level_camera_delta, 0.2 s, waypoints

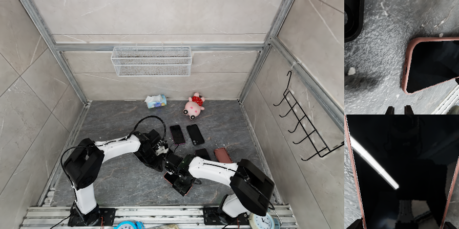R 66 862 251, 1 100 -1, 63 0 78, 72. L -63 844 323, 42 86 -29, 73 -51 -45, 12. Camera 888, 0 77 64, 100 0 0

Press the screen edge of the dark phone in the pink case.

R507513496499501497499 L500500500500500500499
